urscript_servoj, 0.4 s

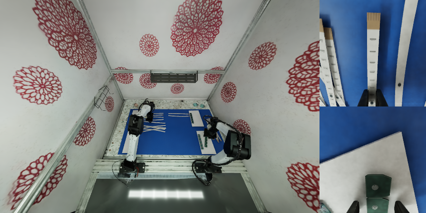R joints -16 95 53 -50 0 5, 254 -376 21, 0 0 -100, -35 -94 0, 40. L joints -15 136 113 -73 1 -99, 421 188 28, -8 0 -100, 99 -11 -7, 8. Camera -94 83 881, 65 0 -76, 0 -100 0
servoj([-0.2730, 1.6578, 0.9291, -0.8668, -0.0073, 0.0861]) # right
rq_move(144) # right
servoj([-0.2568, 2.3681, 1.9714, -1.2692, 0.0204, -1.7266]) # left
rq_move(232) # left

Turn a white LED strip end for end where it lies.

rq_move(143) # right
servoj([-0.2212, 2.3083, 1.8687, -1.1518, 0.0018, -1.7923]) # left
rq_move(242) # left
